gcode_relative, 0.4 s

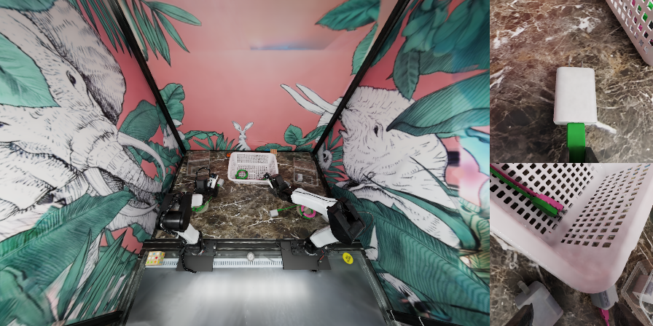R 344 -156 104, 68 -7 -73, 48 -71 52, 61. L 362 248 39, 67 -30 -67, -36 -93 6, 12. Camera -119 63 900, 63 -1 -77, 0 -100 2

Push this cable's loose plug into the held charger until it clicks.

T1 G91 G1 X4.6 Y-8.7 Z-0.9 A1.3 B1.0 C-2.0 S62.3
T2 G91 G1 X0.0 Y-0.1 Z-4.3 A0.3 B0.1 C0.0 S0.0
